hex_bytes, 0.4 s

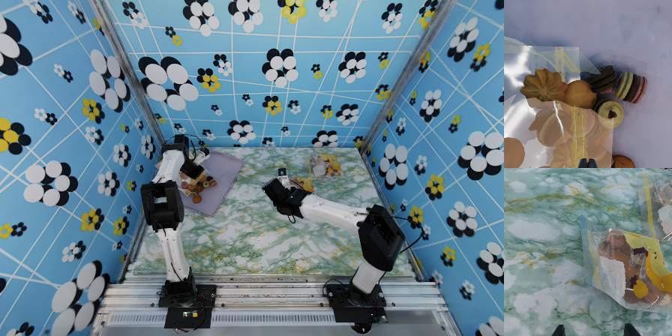R 142 753 485, 17 64 74, 97 -22 -3, 39. L -264 780 599, 14 95 28, 82 5 -57, 2. Camera 886, 0 77 63, 100 1 0

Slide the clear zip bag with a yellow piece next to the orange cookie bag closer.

7F78018077F880280693D82785E86397E840A2FFFF
